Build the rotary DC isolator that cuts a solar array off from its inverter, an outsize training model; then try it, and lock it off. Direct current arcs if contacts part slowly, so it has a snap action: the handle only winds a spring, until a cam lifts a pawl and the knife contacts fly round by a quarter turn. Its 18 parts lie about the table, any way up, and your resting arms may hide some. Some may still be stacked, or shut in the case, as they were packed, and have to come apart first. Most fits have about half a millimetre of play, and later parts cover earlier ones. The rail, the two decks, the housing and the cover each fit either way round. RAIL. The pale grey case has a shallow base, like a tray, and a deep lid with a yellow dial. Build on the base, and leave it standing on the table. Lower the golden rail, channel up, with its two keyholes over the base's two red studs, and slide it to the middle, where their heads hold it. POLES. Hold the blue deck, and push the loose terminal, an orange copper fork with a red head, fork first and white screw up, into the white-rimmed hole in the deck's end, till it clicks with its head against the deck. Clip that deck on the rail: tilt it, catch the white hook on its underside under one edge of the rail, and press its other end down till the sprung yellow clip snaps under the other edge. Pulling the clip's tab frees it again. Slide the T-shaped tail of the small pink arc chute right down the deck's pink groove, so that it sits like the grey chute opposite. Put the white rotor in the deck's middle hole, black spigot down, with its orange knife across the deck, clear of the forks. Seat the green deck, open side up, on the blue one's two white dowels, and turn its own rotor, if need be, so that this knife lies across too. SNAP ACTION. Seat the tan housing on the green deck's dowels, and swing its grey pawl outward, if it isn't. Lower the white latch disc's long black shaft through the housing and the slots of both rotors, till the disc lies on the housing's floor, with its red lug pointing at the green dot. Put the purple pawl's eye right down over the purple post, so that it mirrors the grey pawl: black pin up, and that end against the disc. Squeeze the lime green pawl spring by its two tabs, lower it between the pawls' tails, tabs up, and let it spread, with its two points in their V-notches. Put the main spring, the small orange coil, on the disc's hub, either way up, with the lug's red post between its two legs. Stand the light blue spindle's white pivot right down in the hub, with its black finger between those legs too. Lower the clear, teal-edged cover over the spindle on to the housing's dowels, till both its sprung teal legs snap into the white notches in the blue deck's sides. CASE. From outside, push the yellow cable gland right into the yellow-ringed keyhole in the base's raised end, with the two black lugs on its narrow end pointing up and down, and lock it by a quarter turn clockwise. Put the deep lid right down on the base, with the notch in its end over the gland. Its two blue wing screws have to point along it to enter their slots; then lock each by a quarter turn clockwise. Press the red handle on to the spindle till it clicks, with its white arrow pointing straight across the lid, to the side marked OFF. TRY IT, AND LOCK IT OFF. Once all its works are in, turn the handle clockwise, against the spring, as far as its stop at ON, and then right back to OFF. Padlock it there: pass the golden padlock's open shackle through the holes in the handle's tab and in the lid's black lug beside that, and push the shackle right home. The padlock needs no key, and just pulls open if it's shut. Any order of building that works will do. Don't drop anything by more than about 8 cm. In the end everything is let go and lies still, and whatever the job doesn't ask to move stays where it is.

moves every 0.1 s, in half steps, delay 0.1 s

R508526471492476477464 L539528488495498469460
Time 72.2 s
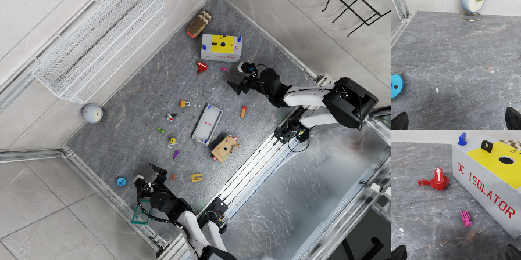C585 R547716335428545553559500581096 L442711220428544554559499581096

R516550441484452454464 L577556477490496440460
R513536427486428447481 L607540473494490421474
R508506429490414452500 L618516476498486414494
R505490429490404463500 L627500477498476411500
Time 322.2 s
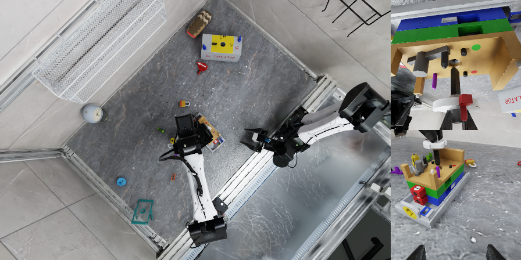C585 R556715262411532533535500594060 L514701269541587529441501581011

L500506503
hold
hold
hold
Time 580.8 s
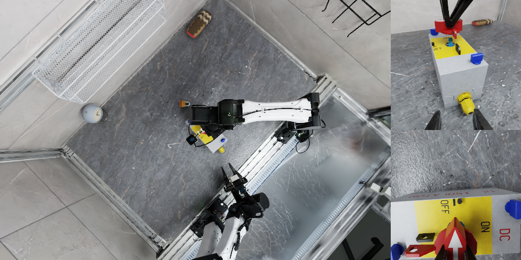C585 R513695267480597484437500578018 L534703228457519588590500543032

hold
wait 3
R500504500
R500508500
R500512500
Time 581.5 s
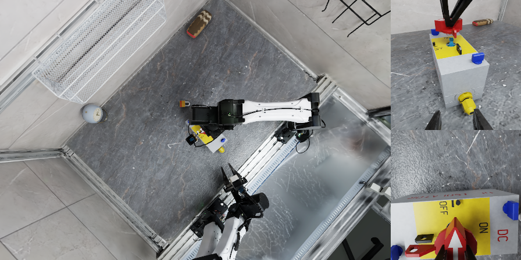C585 R512695267479596484437499578018 L534704228457519588590500543032

R503516500
R506522500
R508526500
R510530502500500497490
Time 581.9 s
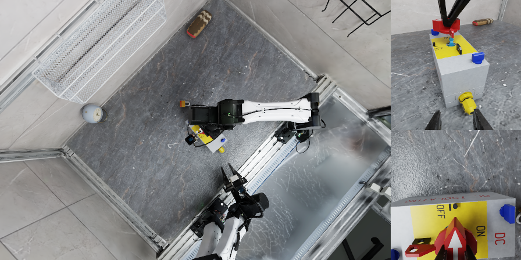C585 R511695267477596484437498578018 L534704228457519588590501543032

R510530502
R510530502
R511528503
R511534503
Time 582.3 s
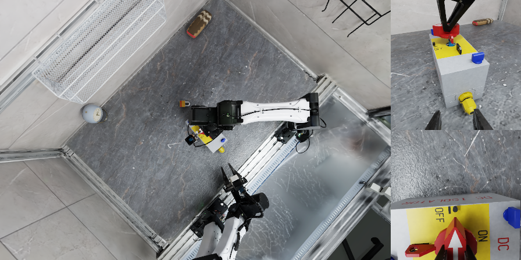C585 R511698267476596484437498578018 L534704228457519588590501543032

R513540502
R513542502502500493490
R514548503500500492490
R515554505502502490490
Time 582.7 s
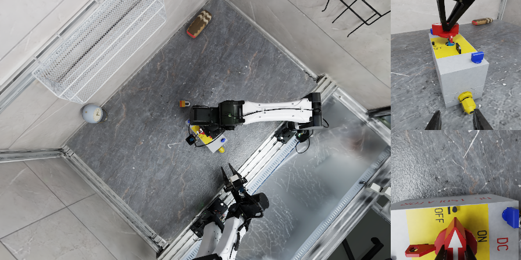C585 R510698267474595484437496578018 L534704228458520588590501543032

R518556505500502489490
R517556503502500487490
R517556503500500486490
R517556503500500486490
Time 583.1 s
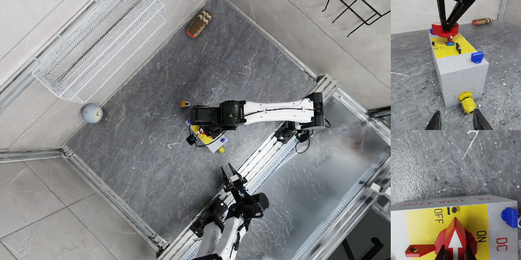C585 R510697267473595484438495578018 L534704228458520588590501543032

R517556503500500486490
R518556502500500486490
R518556502500500486490
R518556502500500486490
R518556502502500484490
R518556502502500484490
R518556502502500484490
R517556503500500486490
R517556503502500484490
R517556503502500484490
R500500500500500500490
R500500500
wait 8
R503496500
R507490502500500497490
R510486502502500493490
R514482503500500489490
R515484505500500489490
R520488503500500486490
R520498501500500489490
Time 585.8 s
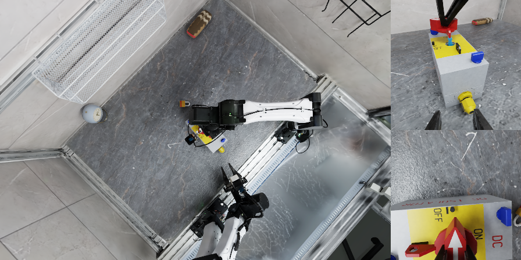C585 R510695267474595484438496578018 L534704228458520588590501543032

R517504500500500492490
R517510500500500492490
R516514502500500492490
R517512500500500492490
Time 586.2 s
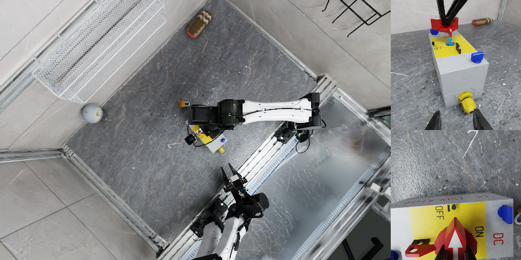C585 R510695267476596484438497578018 L534704228458520588590501543032

R517512500500500492490
R517510500502500493490
R517510500500500494490
R516510502499500493490
R516510502499500493490
R513504499
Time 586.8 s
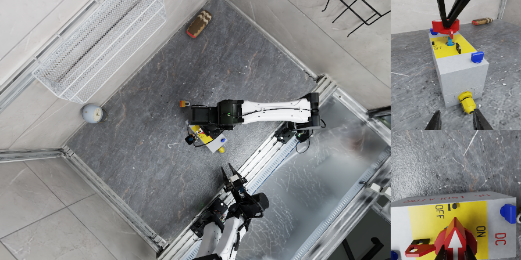C585 R511696267477596485438498578018 L534704228458520588590501543032

R511504497
R510502499
R506500500
R501496499
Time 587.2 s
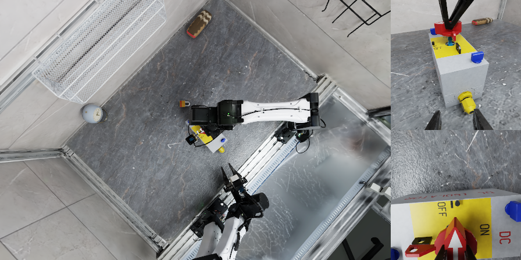C585 R512697267479597485438499578018 L534704228458520588590501543032

R501496499
R500496497
R499496499
R499496499
R500496497
R499496499
R499496499
R499496499
R499500499
R497504500500498503490
R497508500
R497510500
R494506500500498506490
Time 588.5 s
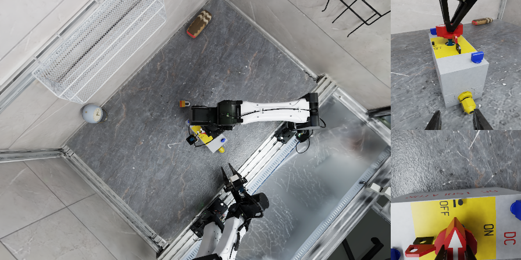C585 R513698267481597484438501578018 L534704228458520588590501543032

R496506501501498507490
hold
R497494500501498507490
R499486501501498507490
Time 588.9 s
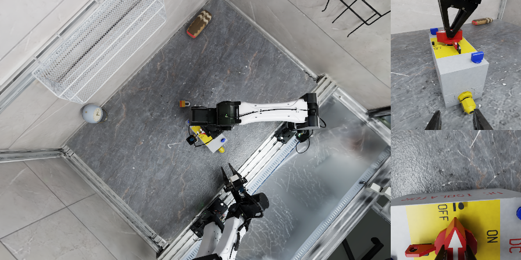C585 R513701267481597484438501578018 L534704228458520588590501543032

R499486501
R499486501
R499486501
R499488501
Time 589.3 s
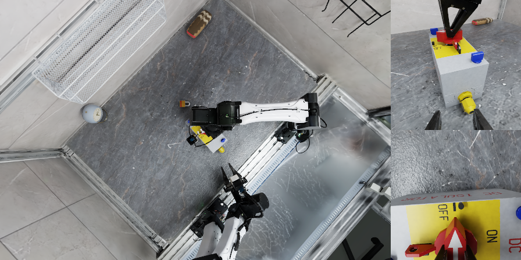C585 R513701267480597484437500578018 L534704228458520588590501543032

R497492500
R497498500
R499502501
R499502501
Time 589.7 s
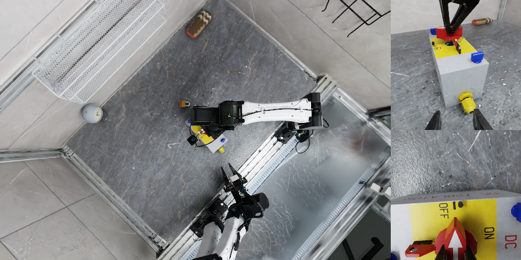C585 R513699267478596484437499578018 L534704228458520588590501543032

hold
R497506500
R496510501
R496516501
R497518503
R499520501
R499520501
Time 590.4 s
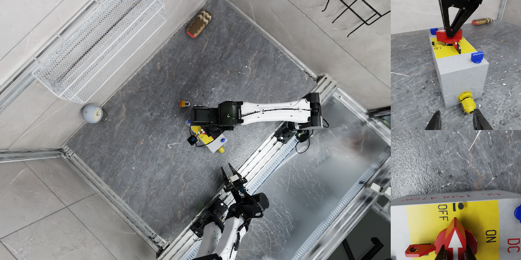C585 R513701267478596484437499578018 L534704228458520588590501543032

R499520501
R501522501
R501516501
R501512501
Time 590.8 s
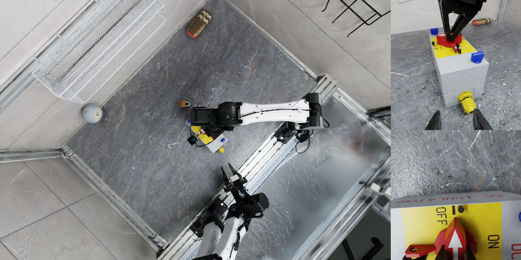C585 R513703267477596484437498578018 L534704228458520588590501543032

R501512501
R501512501
R501512501
R501512501
R501512501
R501512501
R501512501
R501512501
R501510501
R501510501
R501510501
R497504503500512497490
R491500505499524499490
R491500505500544500490
R494500506500560500490
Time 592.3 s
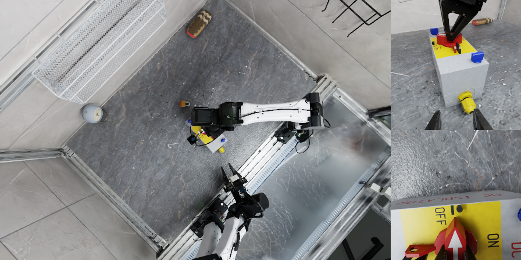C585 R512703267476596484441499580018 L534704228458520588590501543032

R497500508503574500490
R498500510503580500490
R500502511501584499490
R503502511501588499490
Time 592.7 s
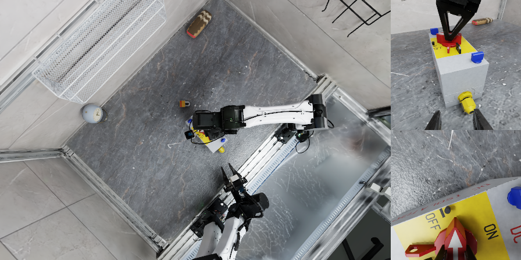C585 R512703267473596491467499595018 L534704228458520588590501543032

R503502511501588499490
R504502510501590499490
R507502510501588499490
R508502509500588497490
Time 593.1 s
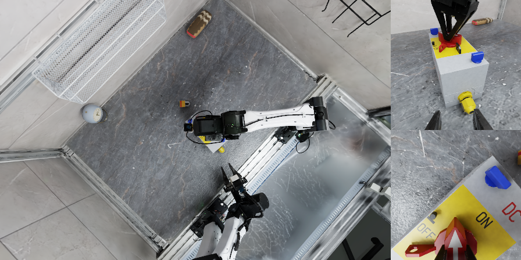C585 R512703267471596502505499600018 L534704228458520588590501543032

R507502507500584497490
R506502506502582496490
R508502506502576496490
R508502506502572496490
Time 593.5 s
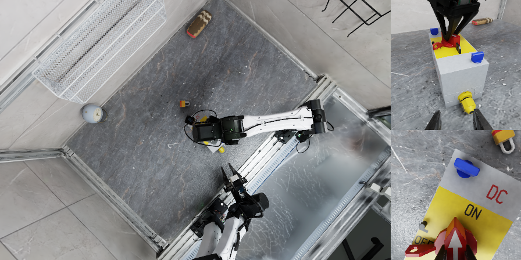C585 R512703268473596512540500592018 L534704228458520588590501543032

R510502505502568496490
R510502505500564494490
R508502503502560496490
R508502503502558496490
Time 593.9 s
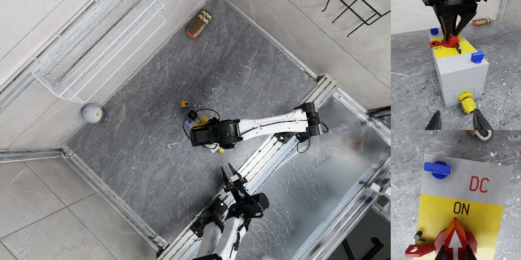C585 R512703268478596518565500576018 L534704228458520588590501543032

R504502502503552497490
R501500499503546497490
R501500499501534499490
R500500500503522500490
